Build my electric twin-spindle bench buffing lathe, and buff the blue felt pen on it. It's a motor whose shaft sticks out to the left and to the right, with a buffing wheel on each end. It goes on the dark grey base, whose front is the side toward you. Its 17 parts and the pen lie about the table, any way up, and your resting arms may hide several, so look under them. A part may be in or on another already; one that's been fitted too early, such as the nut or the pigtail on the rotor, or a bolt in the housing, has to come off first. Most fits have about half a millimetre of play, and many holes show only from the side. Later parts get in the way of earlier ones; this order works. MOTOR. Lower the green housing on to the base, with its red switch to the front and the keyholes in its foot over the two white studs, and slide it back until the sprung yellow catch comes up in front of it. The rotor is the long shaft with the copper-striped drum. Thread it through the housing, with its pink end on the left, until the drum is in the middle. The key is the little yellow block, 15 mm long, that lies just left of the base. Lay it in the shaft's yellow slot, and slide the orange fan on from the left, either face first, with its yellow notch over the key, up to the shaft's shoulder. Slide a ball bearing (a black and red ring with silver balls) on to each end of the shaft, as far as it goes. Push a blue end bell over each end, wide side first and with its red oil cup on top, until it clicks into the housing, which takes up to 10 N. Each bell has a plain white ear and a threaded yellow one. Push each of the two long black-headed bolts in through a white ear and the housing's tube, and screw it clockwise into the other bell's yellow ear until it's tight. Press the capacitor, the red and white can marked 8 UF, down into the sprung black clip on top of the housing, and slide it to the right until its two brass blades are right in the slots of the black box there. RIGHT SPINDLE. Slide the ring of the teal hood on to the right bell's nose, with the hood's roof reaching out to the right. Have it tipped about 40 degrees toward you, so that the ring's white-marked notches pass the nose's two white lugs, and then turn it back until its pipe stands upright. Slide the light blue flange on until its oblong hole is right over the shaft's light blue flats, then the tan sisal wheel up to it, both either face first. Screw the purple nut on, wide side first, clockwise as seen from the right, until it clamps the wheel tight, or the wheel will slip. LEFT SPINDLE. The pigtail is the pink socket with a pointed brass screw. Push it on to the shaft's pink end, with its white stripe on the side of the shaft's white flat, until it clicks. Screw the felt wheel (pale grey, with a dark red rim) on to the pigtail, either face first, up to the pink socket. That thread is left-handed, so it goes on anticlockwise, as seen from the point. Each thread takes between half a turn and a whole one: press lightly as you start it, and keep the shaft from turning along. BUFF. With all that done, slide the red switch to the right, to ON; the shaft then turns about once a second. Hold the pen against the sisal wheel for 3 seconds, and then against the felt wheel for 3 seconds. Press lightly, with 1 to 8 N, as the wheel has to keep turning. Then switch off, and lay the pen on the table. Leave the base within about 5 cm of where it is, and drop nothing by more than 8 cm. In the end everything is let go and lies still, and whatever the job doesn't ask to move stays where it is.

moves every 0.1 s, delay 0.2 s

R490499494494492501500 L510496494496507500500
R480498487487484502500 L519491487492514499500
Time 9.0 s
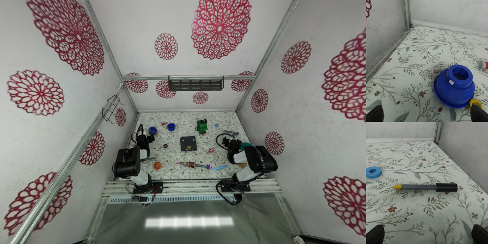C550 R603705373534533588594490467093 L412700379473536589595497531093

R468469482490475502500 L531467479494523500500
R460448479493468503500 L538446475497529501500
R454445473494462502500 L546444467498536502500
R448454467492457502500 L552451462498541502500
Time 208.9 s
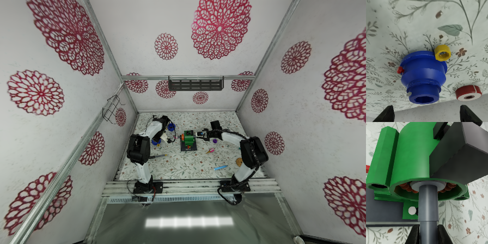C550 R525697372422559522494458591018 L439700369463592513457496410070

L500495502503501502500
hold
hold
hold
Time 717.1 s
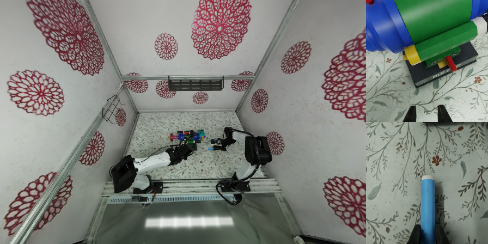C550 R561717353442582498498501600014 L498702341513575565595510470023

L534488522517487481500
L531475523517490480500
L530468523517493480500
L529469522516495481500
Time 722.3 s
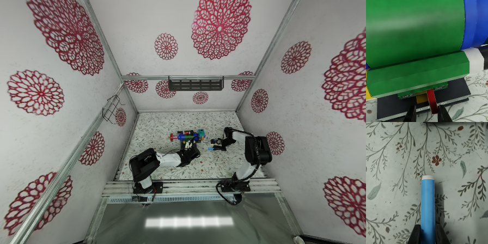C550 R561717353442582498498501600014 L508705350517560578598497481023

L482512507499496504500
L485512507499496505500
L485512507499496505500
L485512507499496505500
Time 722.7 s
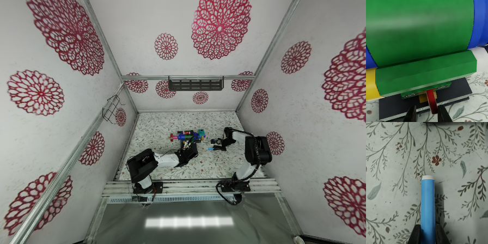C550 R561717353442582498498501600014 L507705350519560578598495480023

L485512507499496505500
L485512507499496505500
L486512506499496505500
L486512507499496505500
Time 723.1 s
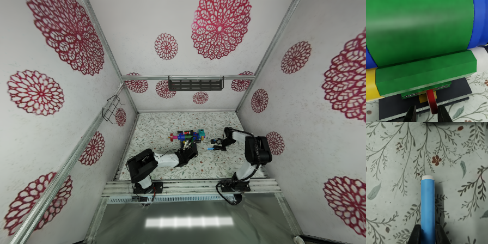C550 R561717353442582498498501600014 L507705350519560578598495480023

L486512507499496505500
L486512506499496505500
L486512506499496505500
L486512507499496505500
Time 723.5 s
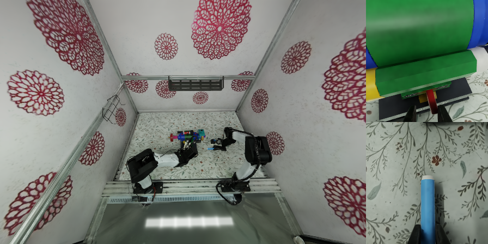C550 R561717353442582498498501600014 L507705350519560578598495480023

L486512507499496505500
L486512506499496505500
L486512507499495505500
L486512507499495505500
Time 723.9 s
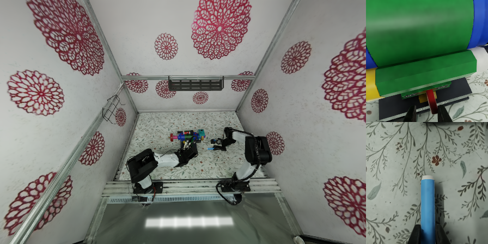C550 R561717353442582498498501600014 L507705350519560578598495480023

L486512507499496505500
L486511507499496505500
L486512506499496505500
L486512506499496505500
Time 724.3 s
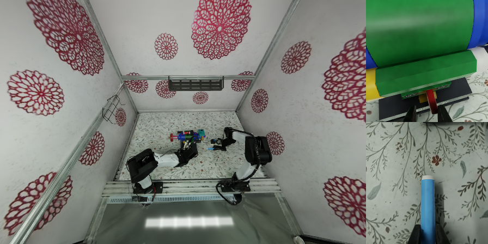C550 R561717353442582498498501600014 L507705350519560578598495480023

L486512506499496505500
L486511507499495505500
L486512507499495505500
L486511507499495505500
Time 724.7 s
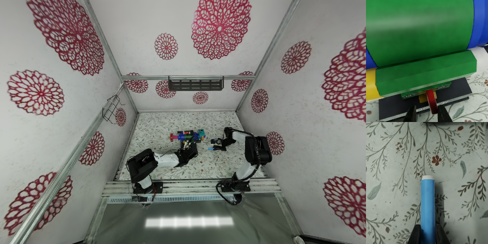C550 R561717353442582498498501600014 L507705350519560578598495480023

L486512507499496505500
L486512506499495505500
L486512507499495505500
L486512507499495505500
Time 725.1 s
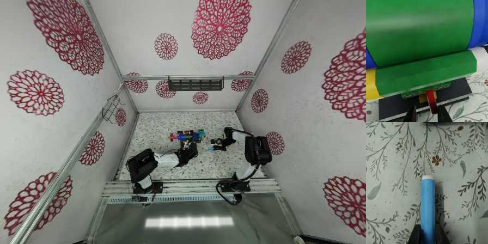C550 R561717353442582498498501600014 L507705350519560578598495480023

L486512506499495505500
L486512507499495505500
L486512507499495505500
L486512507499495505500
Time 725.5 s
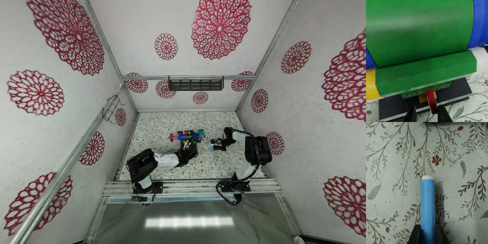C550 R561717353442582498498501600014 L507705350519560578598495480023

L486512507499495505500
L486512506499496505500
L486512506499495505500
L486512507499495505500
L486511507499495505500
L484512506499495505500
L482513506499494506500
L482513506499494505500
L482513506499494505500
L482513506499494506500
L482513506499494506500
L482513506499494506500
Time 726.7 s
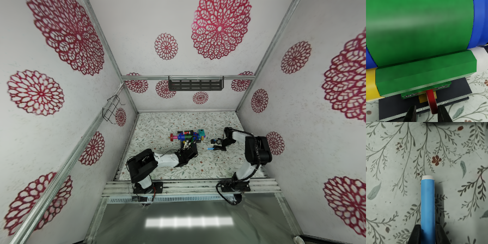C550 R561717353442582498498501600014 L507705350519560578598495480023

L482513506499494506500
L482513506499494506500
L482513506499494506500
L482513506499494506500
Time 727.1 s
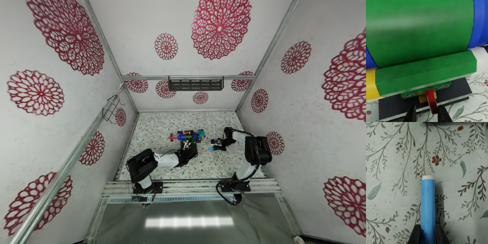C550 R561717353442582498498501600014 L507705350519560578598495480023

L482513506499494506500
L482513506499494506500
L482513506499494506500
L482513506499494506500
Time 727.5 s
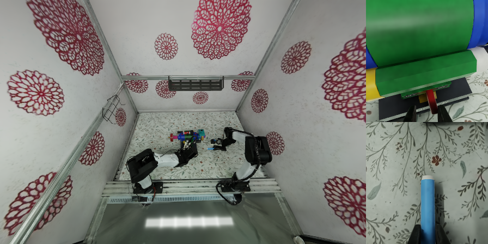C550 R561717353442582498498501600014 L507705350519560578598495480023

L500500500500500500500
hold
hold
hold
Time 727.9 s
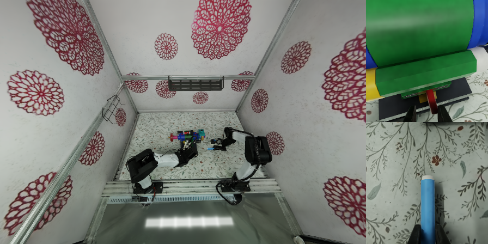C550 R561717353442582498498501600014 L507705350519560578598495480023

hold
hold
hold
hold
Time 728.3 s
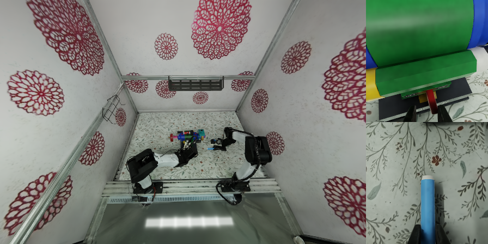C550 R561717353442582498498501600014 L507705350519560578598495480023

hold
hold
hold
hold
